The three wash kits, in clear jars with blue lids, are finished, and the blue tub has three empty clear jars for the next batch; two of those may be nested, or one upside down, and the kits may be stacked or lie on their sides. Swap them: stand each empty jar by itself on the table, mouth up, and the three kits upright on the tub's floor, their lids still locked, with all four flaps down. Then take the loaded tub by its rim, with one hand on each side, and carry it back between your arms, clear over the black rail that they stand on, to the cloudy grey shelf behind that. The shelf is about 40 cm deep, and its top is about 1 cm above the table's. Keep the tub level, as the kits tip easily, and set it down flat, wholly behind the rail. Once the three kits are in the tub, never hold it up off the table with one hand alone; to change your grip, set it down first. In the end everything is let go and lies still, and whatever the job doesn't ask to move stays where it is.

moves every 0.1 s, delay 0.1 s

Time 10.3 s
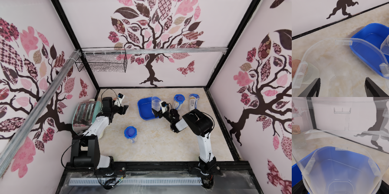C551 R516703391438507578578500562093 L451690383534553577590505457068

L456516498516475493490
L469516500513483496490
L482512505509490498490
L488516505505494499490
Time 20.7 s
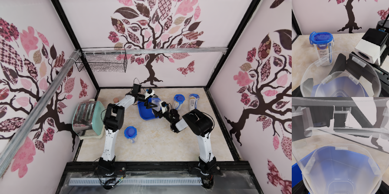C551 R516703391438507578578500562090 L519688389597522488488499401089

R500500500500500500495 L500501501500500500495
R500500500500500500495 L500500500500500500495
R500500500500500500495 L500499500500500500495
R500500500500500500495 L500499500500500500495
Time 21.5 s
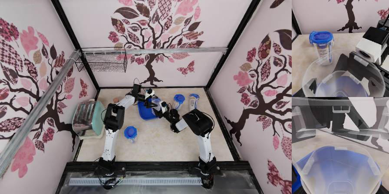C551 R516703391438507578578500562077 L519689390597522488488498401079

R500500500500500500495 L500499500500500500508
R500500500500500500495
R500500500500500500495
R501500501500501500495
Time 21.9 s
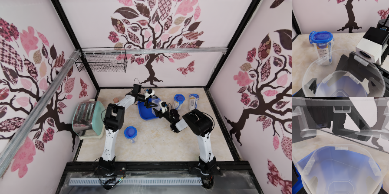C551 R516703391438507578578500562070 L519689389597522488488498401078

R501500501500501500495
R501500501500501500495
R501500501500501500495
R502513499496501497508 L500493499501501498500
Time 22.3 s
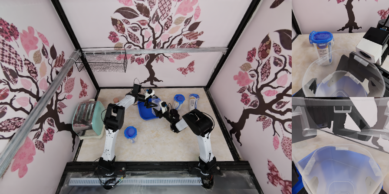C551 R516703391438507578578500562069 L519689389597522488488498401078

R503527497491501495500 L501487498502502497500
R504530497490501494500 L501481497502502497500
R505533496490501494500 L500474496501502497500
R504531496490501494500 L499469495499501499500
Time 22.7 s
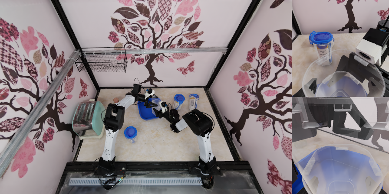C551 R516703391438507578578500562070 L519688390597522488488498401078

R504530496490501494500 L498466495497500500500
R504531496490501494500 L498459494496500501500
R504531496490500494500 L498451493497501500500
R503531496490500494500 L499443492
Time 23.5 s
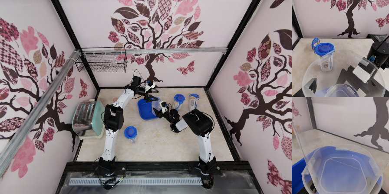C551 R516703391438507578579500562070 L519670391596524488489494401079

R500504500499500499500 L499468495503501498500
R500501500500500500500 L499479495502501498500
R500499501 L499486495
L499492495
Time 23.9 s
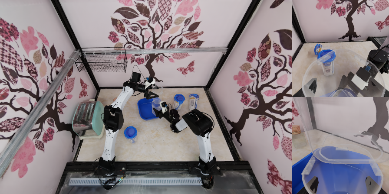C551 R516703391438507578579500562070 L519662391597523489489498401079

L499492495
L499492496
L499492496
L500492496
L500492496
L500492496
L499493497
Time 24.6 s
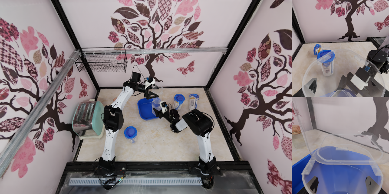C551 R516703391438507578579500562070 L519662391597523488488497401079

L499494498
L499495498
L500498499
hold
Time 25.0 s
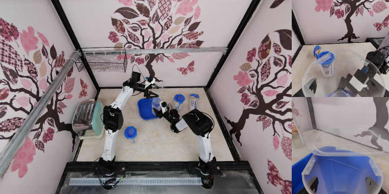C551 R516703391438507578579500562070 L519660390597522488488498401079

L500502500
L500502501
L500502501
L500503501
L500502501
L500502501
L500502500
L500502500
R500499500500500500490 L490507508502493504490
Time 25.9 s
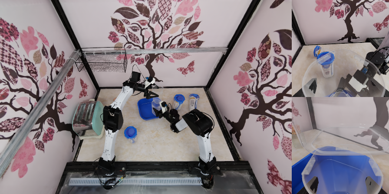C551 R516703391438507578579500562070 L519660390597522488488498401079

L481510516505487508490
L458512526506473514490
L436509538509462518490
R500500499498500499490 L421504544509451519490
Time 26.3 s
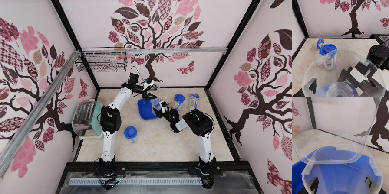C551 R516703391438508578579500562069 L513665391595530499500497400078

R500501499495500497490 L417498549510445517490
R501488499494501496490 L422499548510442513490
R502474500495501497490 L425500548510440509490
R513458499498506499490 L427501550511438504490
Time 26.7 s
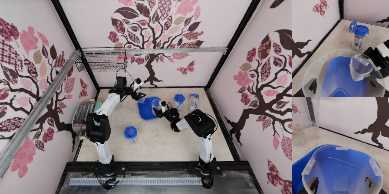C551 R516703390439514578579501562069 L490667399578545544546506412078

R523442499503510501490 L427499552514437500490
R546434493508520503490 L428499554517437495490
R566436487509528503490 L430498554519437492490
R587449481509537503490 L435503554521439490490
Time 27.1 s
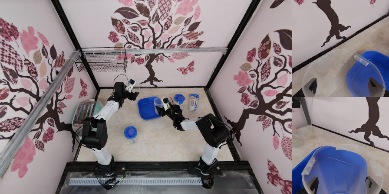C551 R523692387447520582584500554069 L471674409541544580585513449078

R599457481508543502490 L439511556521441489490
R602463479510546503490 L447530555518446489490
R603465479511549504490 L451541553516450489490
R602470479513550505490 L461532550516458491490
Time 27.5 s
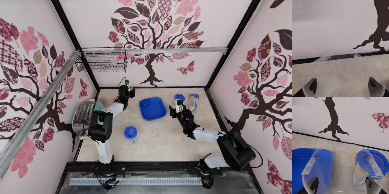C551 R551683378483519597598495519069 L457685424498533594599510498078

R602472479514551506490 L470519546518466492490
R600477481516551507490 L480510533516477494490
R598479481518550507490 L487510523513484496490
R594485484520548507490 L491513513509490498490
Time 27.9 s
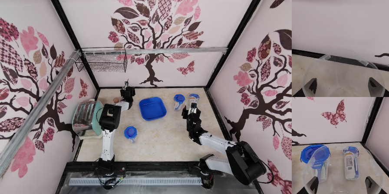C551 R581682372530515594595492471069 L451698437475527593597505525078

R591489487521546506490 L494515508506493499490
R586498493520542505490 L495512505505494500490
R582502496520539503490 L495508504504494500490
R570503501520532502490 L495505504504494500490
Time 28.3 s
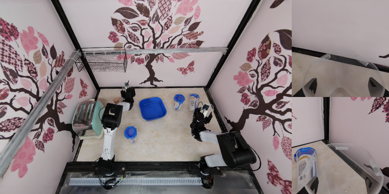C551 R610690368570512570571490431069 L451702439473525593596503528078

R559499507521526501490 L495505503503495500490
R541495510522517500490 L495504503503495500490
R528497509520511500490 L495504503503495500490
R514498506518506500490 L495504503503495500490
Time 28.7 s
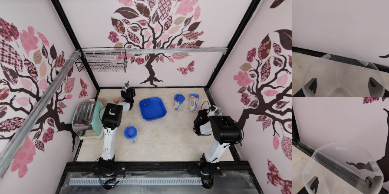C551 R628701369586511550551488415069 L451703439472525593596503528078

R507498504516504500490 L495504503503495500490
R504494504515503500490 L496503503503496500490
R503497503511502500490 L497502502502497500490
R502496503508501500490 L498502501
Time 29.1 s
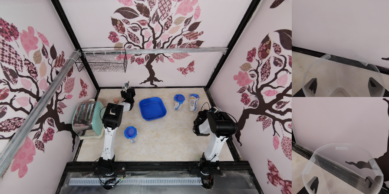C551 R630704369588509547548492412069 L450703439469523592595503531078

R502496503507500500490
R502496503507500500490
R501496503507500500490
R501496503506500500490
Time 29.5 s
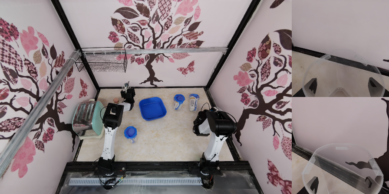C551 R631704369588508547547493412069 L449703440468522592595502532078

R501496503506500500490
R501496503505500500490
R501496502505500500490
R501496502504499500490
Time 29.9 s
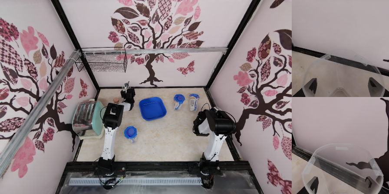C551 R631704370588507546547495412069 L449703440468522592595502532078

R500496501503499500490
R500496501
R500496500
R500496500
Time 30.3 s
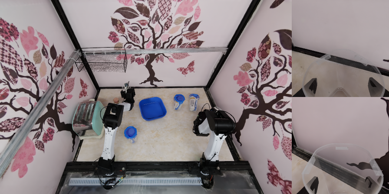C551 R631704370588506547547496412069 L449703440468522592595502532078

R500496500
R500496499
R500497499
R500497499
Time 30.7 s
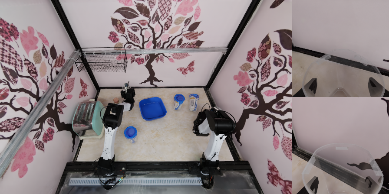C551 R631704370588506548548497412069 L449703440468522592595502532078

R500498499
hold
hold
hold
R500499499500501500524 L500501500499500500515
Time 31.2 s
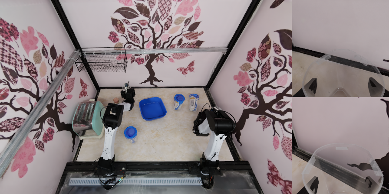C551 R631704370588506548548497412069 L449703440468522592595502532078

R500499499500501500524 L501501500500500500515
R500499499500501500517 L500501500500500500511
hold
L500496500
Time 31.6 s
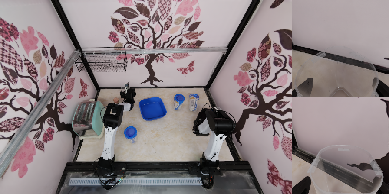C551 R631704370588506548548498412091 L449705439468523592595503532091

L501495500
R497499495500502500500 L501493497
R494500491500503500500 L502491493503499499500
R485500485499504500500 L505489484503499499500
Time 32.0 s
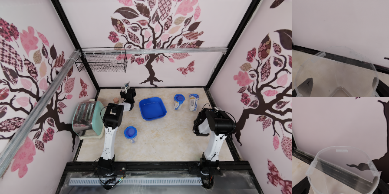C551 R631703369589505546546498411091 L449705439468523592595503532091

R477501481499504500500 L506486476503499499500
R470504479496502500500 L508480470504498499500
R468508478493501500500 L507469470506497498500
R466515481485496499500 L506465471507497498500
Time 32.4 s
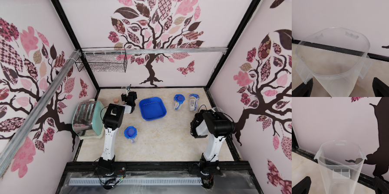C551 R623702365589505546546499411091 L453708432469527591595506530091

R464520485479491499500 L505468471507497498500
R464525492470483501500 L502474476506497498500
R464529498464477503500 L501480481505497498500
R464533507460471507500 L498482488504498498500
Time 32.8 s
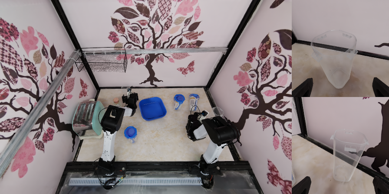C551 R611703362583513555556487418091 L456704425470525592595505530091

R462540514456466511500 L496483492504498499500
R460538525455464517500 L495482495504498499500
R459534531455464523500 L495483495504498499500
R467525538460468524500 L495483495504498499500
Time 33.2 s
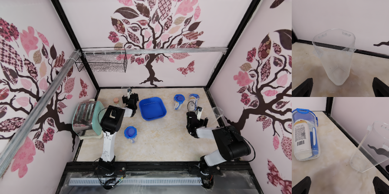C551 R601707369561541568579475444091 L456704423470526592595505530091

R472520540465472524500 L495483495504498499500
R483514537476480517500 L496484497504498499500
R491510532485488510500 L497489499504498499500
R494512515490492505500 L498497499
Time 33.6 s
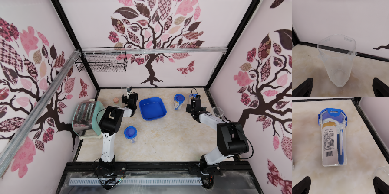C551 R597704386536565567593484466091 L456700422469523592595503531091

R495512506493494503500 L499503499
R496512500494495501500 L499504499
R497511500494496500500 L500503500
R498510501495497500500 L501503500
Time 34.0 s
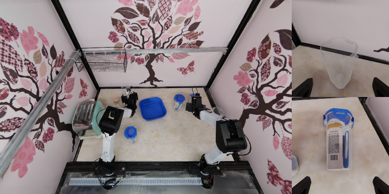C551 R596705388531568566594486470091 L455699422468522592595503532091

R498510501495497500500 L501503500
R499507501496498500500 L500503500
R499503501 L500503500
L500502500
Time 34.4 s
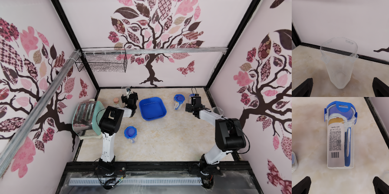C551 R595708388530571564595485472091 L455699422468521592595502532091

L500503500
L500503500
L500503500
L500502501
L500502501
L501502501
R501501506502499500500 L501502501
R502501511503499500500 L501502501
R506506519504499500500 L500502501
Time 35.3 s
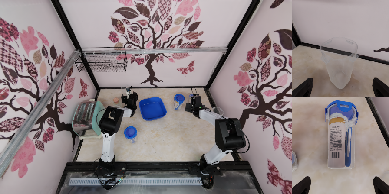C551 R595708389530571563595484473091 L455699422468522592595502532091

R508509526505499501500 L501502500
R510513529505499501500
R509515530505499500500
R508516528505499500500
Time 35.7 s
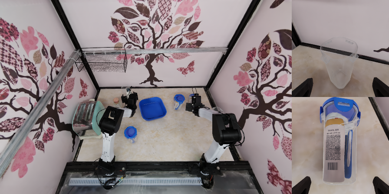C551 R599714394530572563595485473091 L455699422468522592595502532091

R508516526504499500500
R507513522504499500500
R506510519503500500500
R504505514
